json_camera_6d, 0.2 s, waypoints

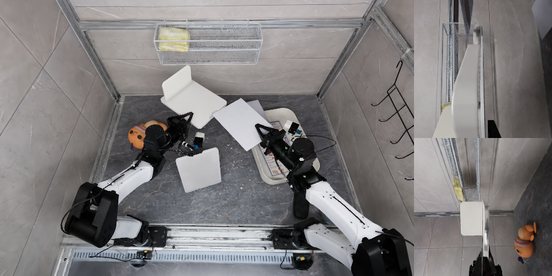R 186 -39 771, -54 -69 49, 4 56 83, 0. L -64 -83 823, 60 -68 43, 1 54 84, 14. Camera 932, -2 -52 -85
{"right": {"position": [0.186, -0.039, 0.771], "rotation": [0.840, -0.470, 0.272, 0.042, 0.555, 0.831], "gripper": 0.000}, "left": {"position": [-0.064, -0.083, 0.823], "rotation": [0.801, 0.498, -0.332, 0.013, 0.541, 0.841], "gripper": 0.014}}

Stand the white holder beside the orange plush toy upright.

{"right": {"position": [0.189, -0.035, 0.774], "rotation": [0.848, -0.463, 0.259, 0.045, 0.549, 0.834], "gripper": 0.000}, "left": {"position": [-0.064, -0.082, 0.825], "rotation": [0.801, 0.493, -0.340, 0.014, 0.552, 0.834], "gripper": 0.000}}
